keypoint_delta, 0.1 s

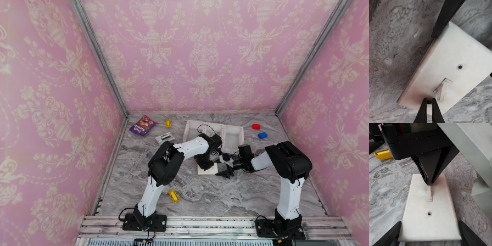R 159 872 410, -93 36 1, 2 2 100, 70. L 78 858 411, -2 100 -1, 52 0 -85, 5. Camera 897, -2 76 65, 100 3 0

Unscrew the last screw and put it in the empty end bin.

R500500500500500523499499478 L500501500498500505502500495
